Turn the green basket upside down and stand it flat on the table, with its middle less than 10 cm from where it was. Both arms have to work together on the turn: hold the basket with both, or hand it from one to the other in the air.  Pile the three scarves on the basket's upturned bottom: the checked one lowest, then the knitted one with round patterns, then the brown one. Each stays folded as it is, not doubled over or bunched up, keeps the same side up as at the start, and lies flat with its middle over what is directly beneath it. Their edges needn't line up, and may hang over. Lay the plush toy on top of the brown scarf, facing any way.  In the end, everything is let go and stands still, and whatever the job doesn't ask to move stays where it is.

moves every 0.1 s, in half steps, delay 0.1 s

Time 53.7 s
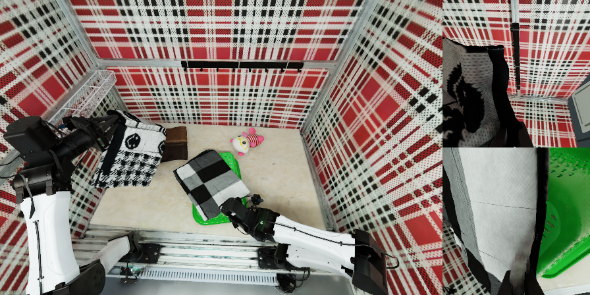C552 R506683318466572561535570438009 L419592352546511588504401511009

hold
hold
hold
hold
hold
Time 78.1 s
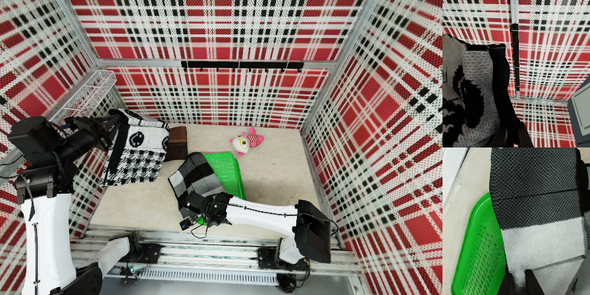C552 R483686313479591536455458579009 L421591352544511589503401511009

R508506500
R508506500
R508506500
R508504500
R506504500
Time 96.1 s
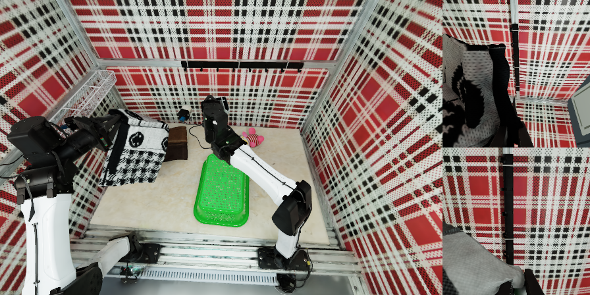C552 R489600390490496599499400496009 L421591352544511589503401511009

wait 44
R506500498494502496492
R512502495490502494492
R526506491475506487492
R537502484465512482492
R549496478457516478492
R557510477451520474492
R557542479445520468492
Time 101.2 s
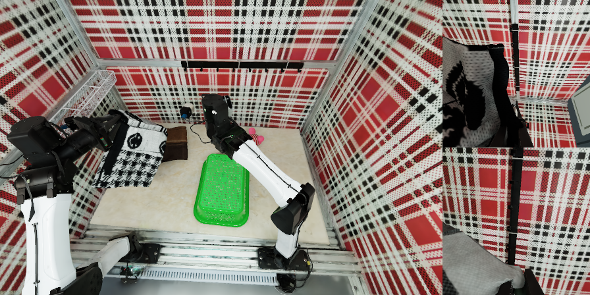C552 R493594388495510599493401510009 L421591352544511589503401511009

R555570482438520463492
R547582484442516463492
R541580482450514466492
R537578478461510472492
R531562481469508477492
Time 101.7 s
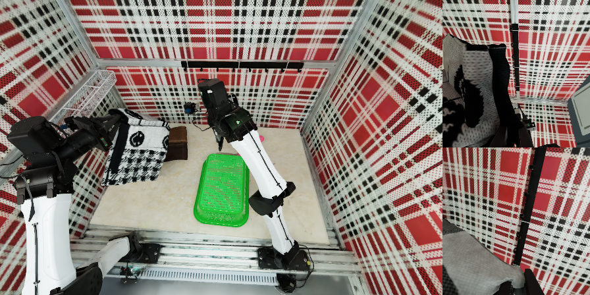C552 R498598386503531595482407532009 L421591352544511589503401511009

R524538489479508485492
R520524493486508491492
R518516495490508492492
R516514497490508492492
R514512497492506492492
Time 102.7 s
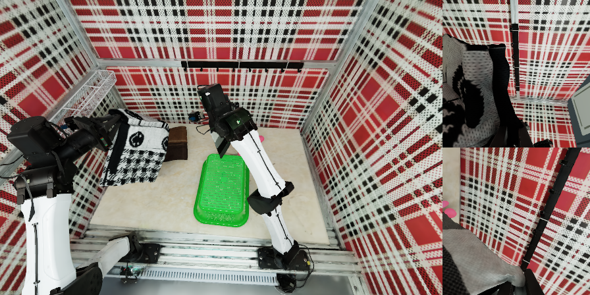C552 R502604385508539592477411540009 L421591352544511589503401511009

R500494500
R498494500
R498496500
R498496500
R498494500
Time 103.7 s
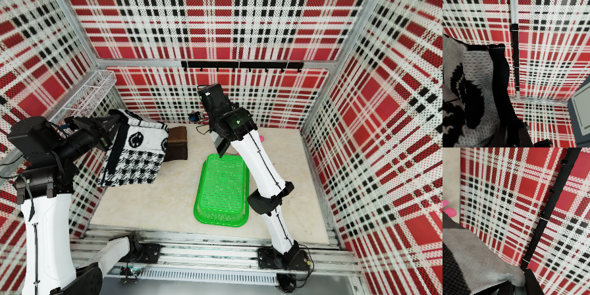C552 R502604385508539592477411540009 L421591352544511589503401511009

R498496500
R500496502
R500496500
R498496500
R498496500
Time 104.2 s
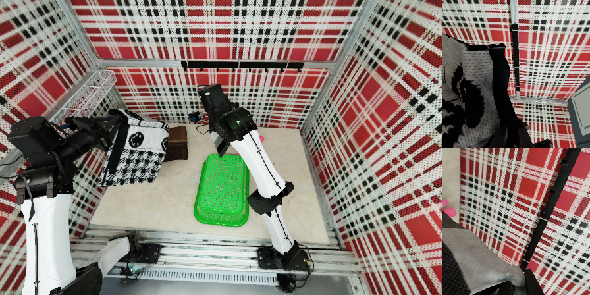C552 R502604385508539592476411540009 L421591352544511589503401511009

R498496500
hold
hold
hold
hold
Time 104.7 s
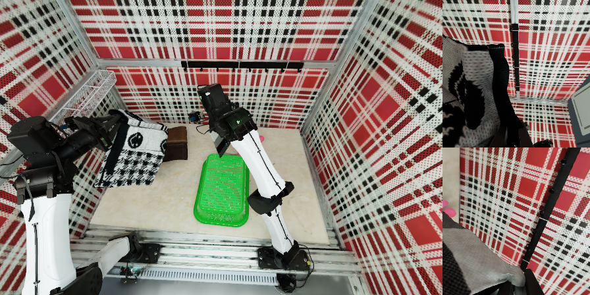C552 R502604385508538592477411539009 L421591352544511589503401510009

hold
hold
hold
hold
hold
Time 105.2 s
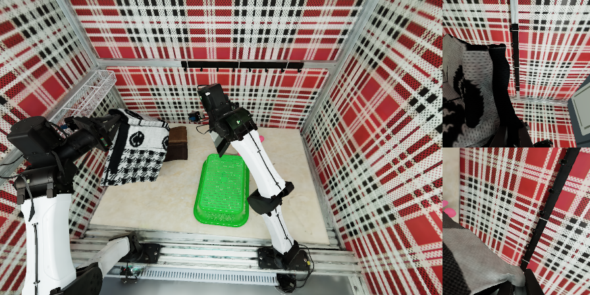C552 R502604385508538592477411539009 L421591352544511589503401510009

hold
hold
hold
hold
hold
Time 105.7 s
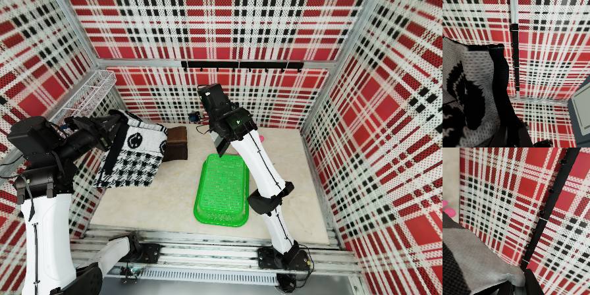C552 R502603385508538592477411539009 L421591352544511589503401510009

hold
hold
hold
hold
hold
hold
hold
hold
hold
hold
hold
hold
hold
hold
hold
hold
hold
hold
hold
hold
hold
hold
hold
hold
hold
hold
hold
hold
hold
hold
hold
hold
hold
hold
hold
hold
R500500500500500500492
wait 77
R496498500
R486494501506500500492
R472490499512500501492
R458486498518502503492
R442492493522502505492
R435514489520504501492
R443534484514504497492
R459528482518506501492
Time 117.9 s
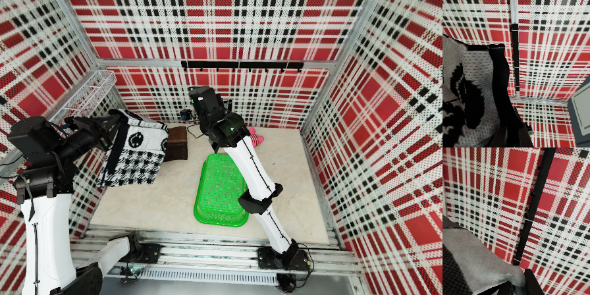C552 R492600382507528596479407529009 L421591352544511589503401510009

R473522481520506507492
R485520487520506507492
R492522494518502505492
R496524500518500503492
R494526500516498501492
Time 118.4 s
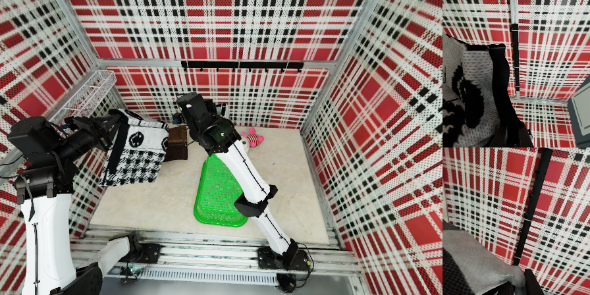C552 R490599379511525596483405527009 L421591352544511589503401510009

R492524500516496501492
R496516496516494501492
R500506492516492501492
R504500490518492501492
R508500492518492501492
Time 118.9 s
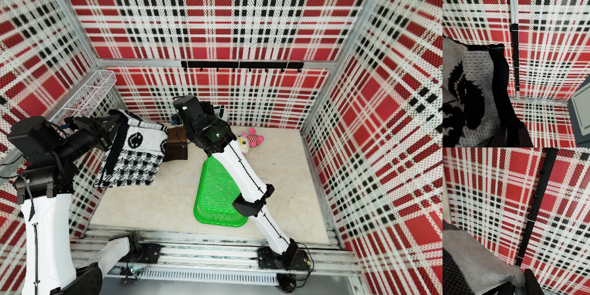C552 R488603380512526596483405528009 L421591352544511589503401510009

R508500492518492501492
R508502492518492501492
R508502492518492501492
R508502492518492501492
R508502492516492501492
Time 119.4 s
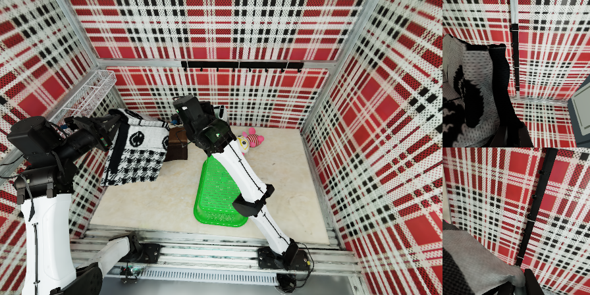C552 R488602380512526596483405528009 L421591352544511589503401510009

R508502492518492501492
R508502492518492501492
R508502492516492501492
R508502492516492501492
R508502492516492501492
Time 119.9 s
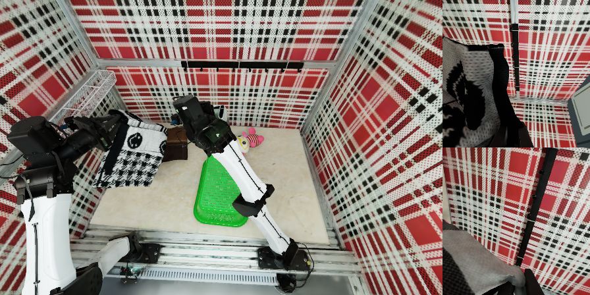C552 R488602380512526596483405528009 L421591352544511589503401510009

R508502492516492501492
R508502492516492501492
R508502492516492501492
R508502492516492501492
R508502492516492501492
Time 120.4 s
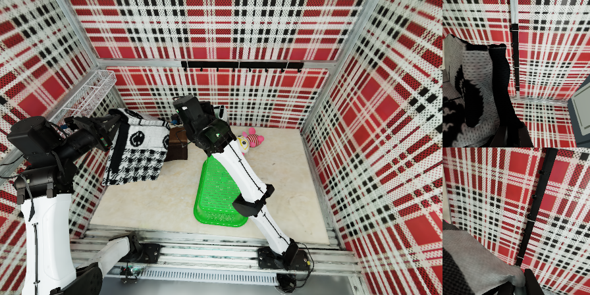C552 R488602380512526596483405528009 L421591352544511589503401510009

R508502492516492501492
R508502492516492501492
R508502492516492501492
R508502492516492501492
R508502492516492501492
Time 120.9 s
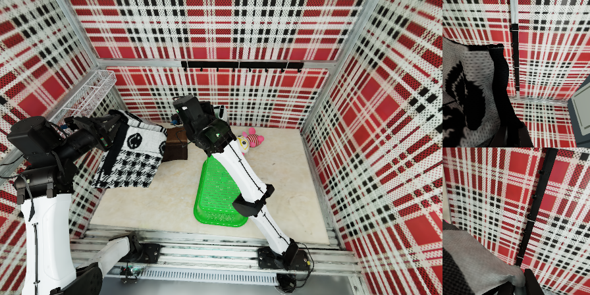C552 R488602380512526596483406528009 L421591352544511589503401510009

R508502492516492501492
R506502492516492501492
R508502492516492501492
R506502492516492501492
R508502492518492501492
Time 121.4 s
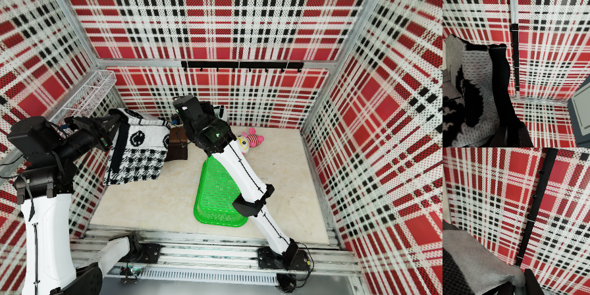C552 R488602380512526596483406528009 L421591352544511589503401510009

R506502492516492501492
R506502492516492501492
R506502492516492501492
R506502492516494501492
R506502492516492501492
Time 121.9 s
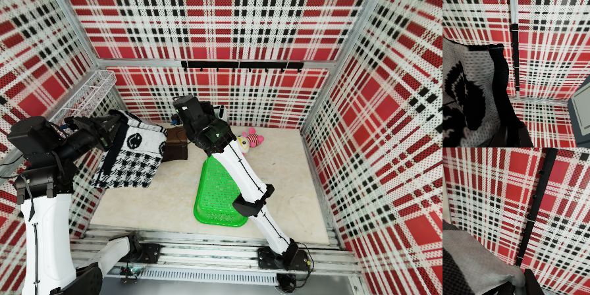C552 R488602380512526596483405528009 L421591352544511589503401510009

R506502492516492501492
R506502492516492501492
R506502492516494501492
R506502492516494501492
R506502492516492501492
R506502492516494501492
R506502492516492501492
R506502492516494501492
R506504492516492501492
R506504494516494501492
R506504494516492501492
R506506494516494501492
R506506494516494501492
R504506494516492501492
R504506494516492501492
R506506494516494501492
R506506494516494501492
R506506494516494501492
R506506494516494501492
R506506494516494501492
R506506494516494501492
R506506494516494501492
R506506494516494501492
R506504494516494501492
R506506494516494501492
R506506494516494501492
R506506494516494501492
R506506494516494501492
R506504494516494501492
R506504494516494501492
R506506494516494501492
R506504494516494501492
R506506494516494501492
R506506494516494501492
R502498500500500500492
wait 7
R498504502
R498504502
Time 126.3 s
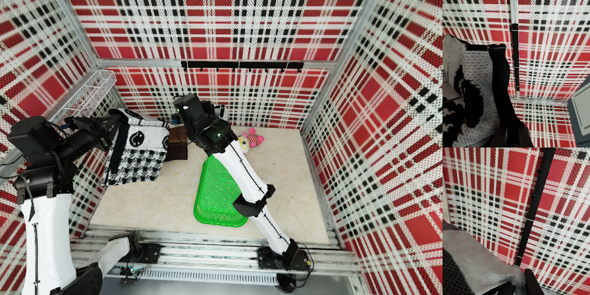C552 R488601380512526596483405527009 L421591352544511589503401510009

R498504502
R498504502
R496506502
R496508502
R494510504
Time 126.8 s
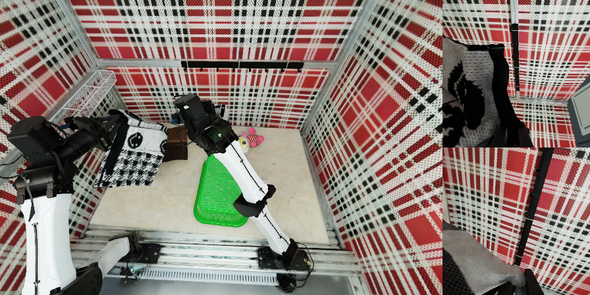C552 R489600379512525596484405527009 L421591352544511589503401510009

R494510504
R494510504
R494510504
R494512504
R494512504
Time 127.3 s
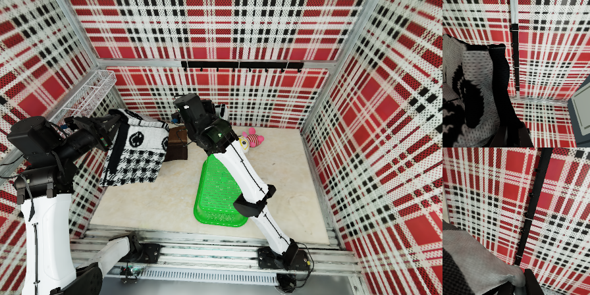C552 R489600379512525596484405527009 L421591352544511589503401510009

R496512504
R494514504
R494514504
R496514504
R494514504
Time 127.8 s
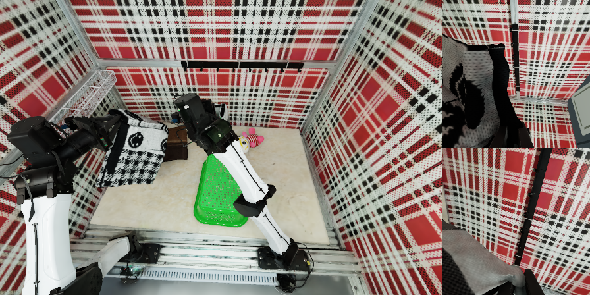C552 R489600379512525596485405526009 L421591352544511589503401510009

R496514504
R496514504
R494514504
R494514504
R494516504
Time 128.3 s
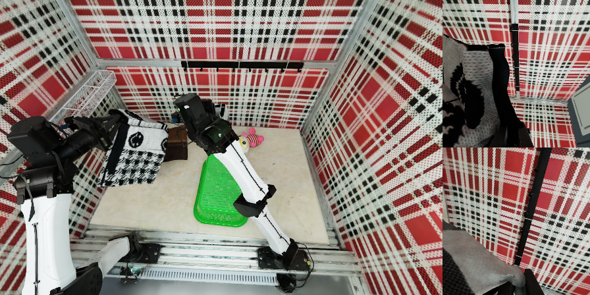C552 R489600380512525596484405527009 L421591352544511589503401510009

R496512504
R496510504
R496510502
R494510504
R494504504502500500492
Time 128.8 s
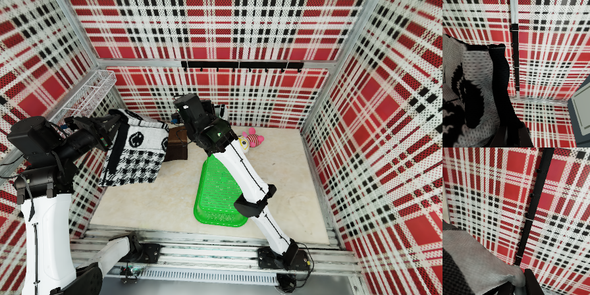C552 R488601380512525596484405527009 L421591352544511589503401510009

R490496506
R486486509506498502492
R480484511508498502492
R482466507514498505492
R484456503518498507492
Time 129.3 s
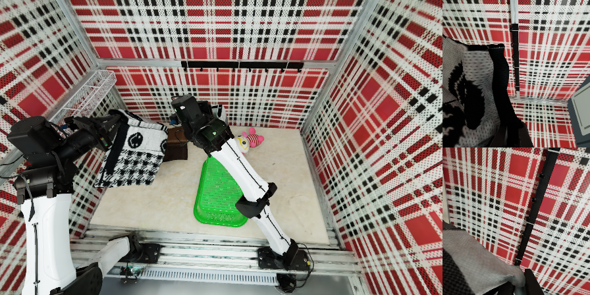C552 R485603382512525596481405527009 L421591352544511589503401510009

R488452499520498507492
R490456494520498507492
R488470495520498507492
R482504499514500499492
R478528501514498495492
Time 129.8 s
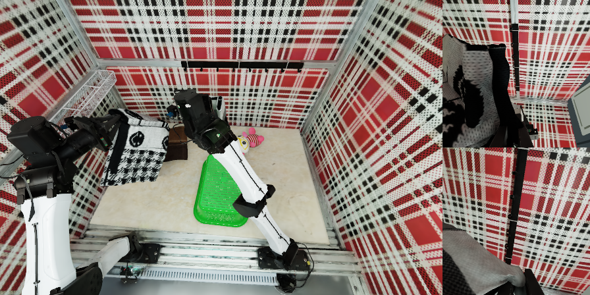C552 R486592381510514599487402515009 L421591352544511589503401510009

R482536497516498497492
R489536488520498499492
R499534480526496501492
R513530475530494505492
R527532471532496507492
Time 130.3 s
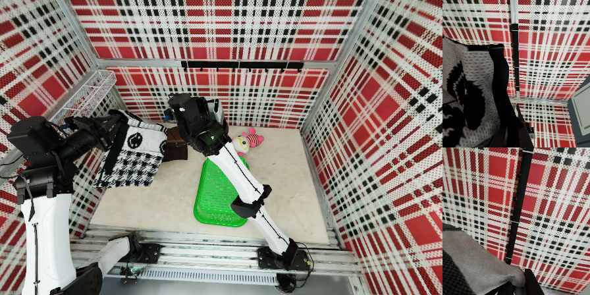C552 R483595381512514598485402516009 L421591352544511589503401510009

R530538465534494506492
R534544460536492504492
R540542454538492504492
R544538452538492504492
R546534450538492504492
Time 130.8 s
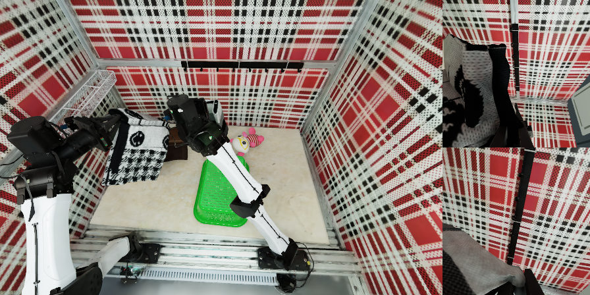C552 R482597382513515598486402516009 L421591352544511589503401510009

R546534450538492504492
R546534450538492504492
R546534450538492504492
R546534450538492504492
R546534450538492504492
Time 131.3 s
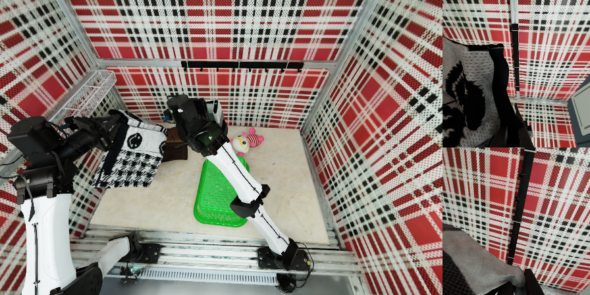C552 R482597382513515598486402516009 L421591352544511589503401510009

R546534450538492504492
R546534450538492504492
R546534450538492504492
R546534450538492504492
R546534450538492504492
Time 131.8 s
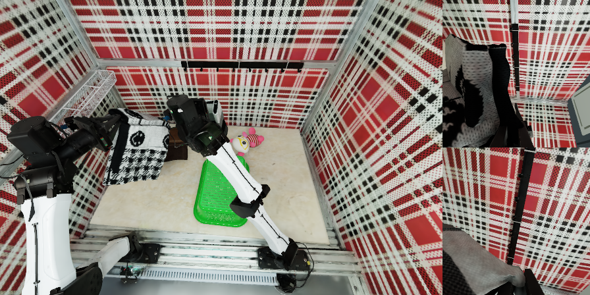C552 R482597382513515598486402516009 L421591352544511589503401510009

R546534450538492504492
R546534450538492504492
R546534450538492504492
R546534450538492504492
R546534450538492504492
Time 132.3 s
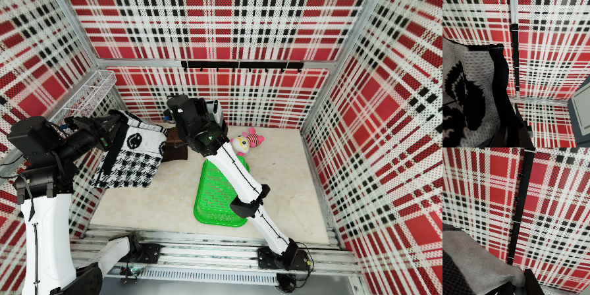C552 R482597382513515598486402516009 L421591352544511589503401510009

R546534450538492504492
R546534450538492504492
R546534450538492504492
R546534450538492504492
R546534450538492504492
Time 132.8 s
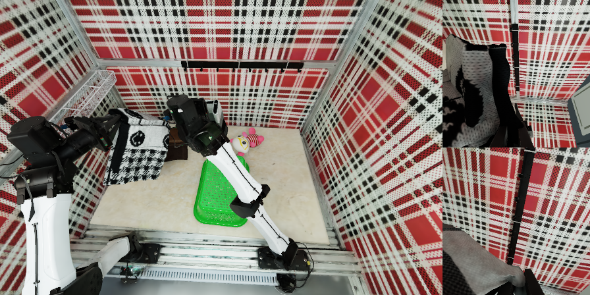C552 R482597382513515598486402516009 L421591352544511589503401510009

R546534450538492504492
R546534450538492504492
R546534450538492504492
R546534450538492504492
R546534450538492504492
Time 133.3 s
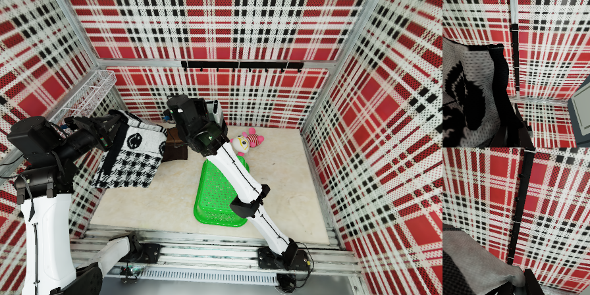C552 R482597382513515598486402516009 L421591352544511589503401510009

R548534450538492504492
R548534450538492504492
R548534450538492504492
R548534450538492504492
R548534450538492504492
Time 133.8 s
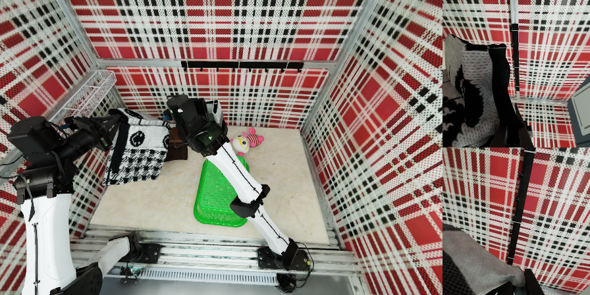C552 R482597382513515598486402516009 L421591352544511589503401510009

R548534450538492504492
R546534450538492504492
R548534450538492504492
R548534450538492504492
R548534450538492504492
R548534450538492504492
R548534450538492504492
R548534450538492504492
R548534450538492504492
R548534450538492504492
R548534450538492504492
R548534450538492504492
R548534450538492504492
R548534450538492504492
R548534450538492504492
R548534450538492504492
R548534450538492504492
R546536450538492504492
R548534450538492504492
R548534450538492504492
R546536450538492504492
R546536450538492504492
R548536450538492504492
R546536450538492504492
R548534450538492504492
R548534450538492504492
R548536452538492504492
R546536450538492504492
R546536450538492504492
R548536450538492504492
R548536450538492504492
R548536450538492504492
R546536450538492504492
R548536450538492504492
R546536450538492504492
R546536450538492504492
R548536450538492504492
R546536450538492504492
R546536450538492504492
R546536450538492504492
R546536450538492504492
R546536450538492504492
R546536450538492504492
R504490498502500502492
R504490498
R504492496
R504492498
R504490498
R504490496
R504492498
R504492498
R504492498
R504492498
R504492498
R504492498
R504492498
R504492496
R504492496
R504492498
R504492498
R504492498
R504492498
R504492496
R504492498
R504492498
R504492498
R504492496
R504492498
R504492498
R504492498
R504492498
R504492496
R504492498
R504492498
R504492498
R504492498
R504492496
R504492496
R504492498
R504492498
R504492496
R504492496
R504492498
R504492498
R504492496
R504492496
R504492498
R504492498
R504492498
R504492498
R504492496
R504492498
R504492498
R504492498
R504492498
R504492496
R504492496
R504492496
R504492498
R504492496
R504492498
R504492498
R504492496
R504492496
R504492498
R504492498
R504492498
R504492496
R504492498
R504490496
R504490496
R504492498
R504492498
R504490498
R504492496
R504492498
R504492498
R504492498
R504492496
R504492498
R504492498
R504492496
R504492498
R504492498
R504492498
R504492496
R504492498
R504492498
R504492496
R504492496
R504492498
R504492498
R504492498
R504492496
R504492498
R504492498
R504492496
R504492496
R504492498
R504492498
R504492498
R504492498
R504492496
R504492498
R504492498
R504490496
R504492498
R504490496
R504492496
R504492498
R504492498
R504492498
R504492498
R504492498
R504492496
R504492498
R500484500
R496476504
R492482506
R477520517494500492492
R457584532483498477492
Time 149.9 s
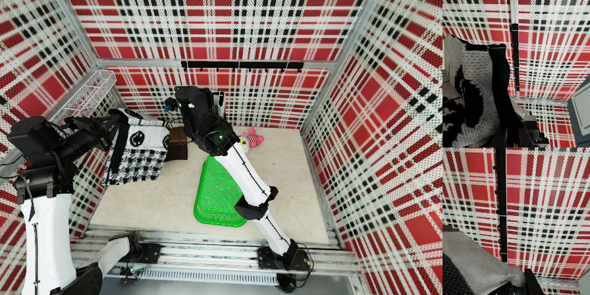C552 R490579375511503599502400503009 L421591352544511589503401510009

R442634545474498465492
R444656545470496461492
R465646530477496467492
R485618515489494478492
R494604508493494484492
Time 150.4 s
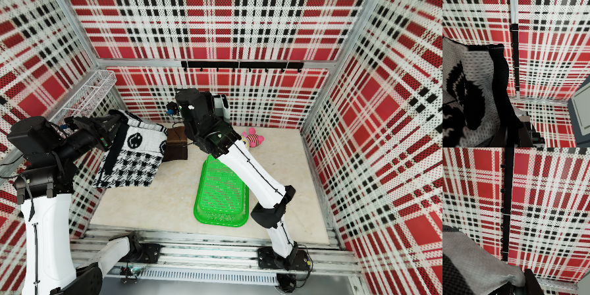C552 R489587376511509599492401510009 L421591352544511589503401510009

R493612512491494484492
R485630519485494481492
R475652527479496477492
R471668533473498475492
R479672533471498477492
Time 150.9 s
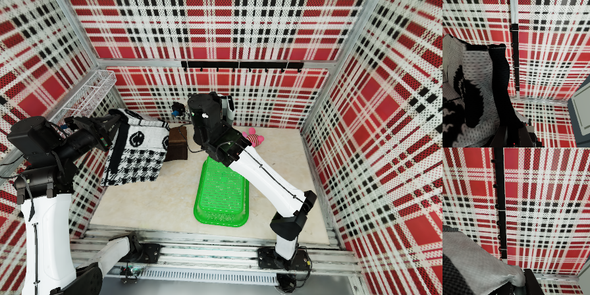C552 R493586373510505599497400505009 L421591352544511589503401510009

R491670528469498479492
R511662522467498481492
R529652515467498485492
R538652506465498488492
R542656500463498488492
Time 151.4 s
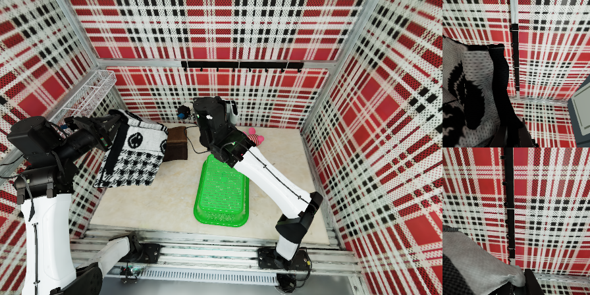C552 R500590373510509599503400509009 L421591352544511589503401510009

R534666495461498486492
R528676489457496486492
R521684483457496484492
R519690477457498484492
R517692471457498482492
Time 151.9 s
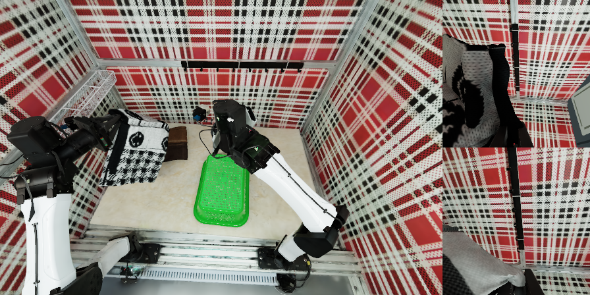C552 R511592366508515599511402514009 L421591352544511589503401510009

R515692467457498480492
R506696464459498478492
R498698460459498476492
R484704461461498474492
R478706463463500474492
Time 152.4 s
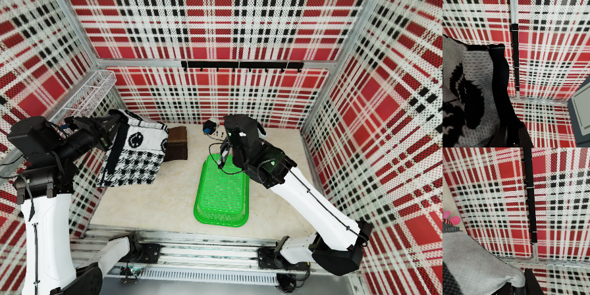C552 R516599356505523597515404522009 L421591352544511589503401510009

R483700475465502472492
R487688483469504469492
R496670492471506469492
R498658498475506467492
R500650500475506467492
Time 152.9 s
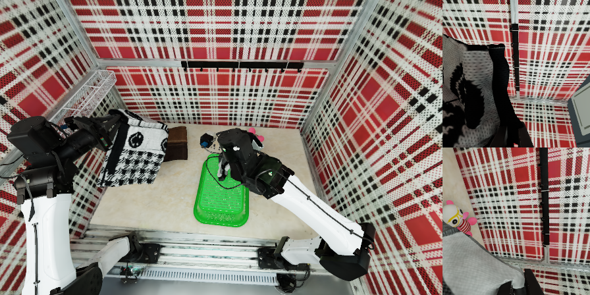C552 R513606352503527596516405526009 L421591352544511589503401510009

R500650502475506467492
R498650502475504467492
R498648502474504465492
R498644502476504465492
R496636502477500467492
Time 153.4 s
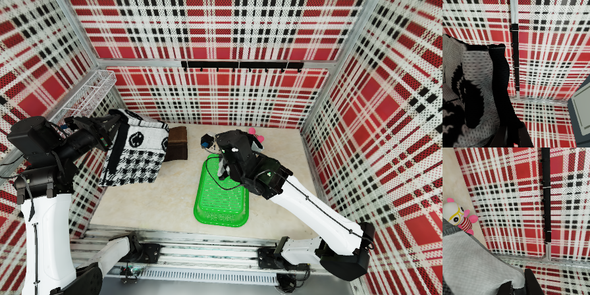C552 R514609352506528596516405526009 L421591352544511589503401510009

R492628502477498469492
R490620500475496471492
R488620503475496469492
R488618501473494469492
R490614500473494471492
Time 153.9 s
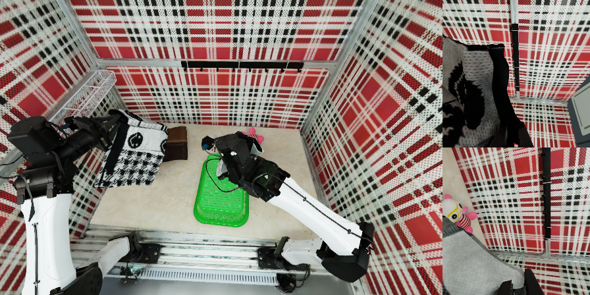C552 R515610352509525596517404523009 L421591352544511589503401510009

R490614500473494469492
R490614500473494469492
R488614501471494469492
R488614501471492469492
R488614501471492469492
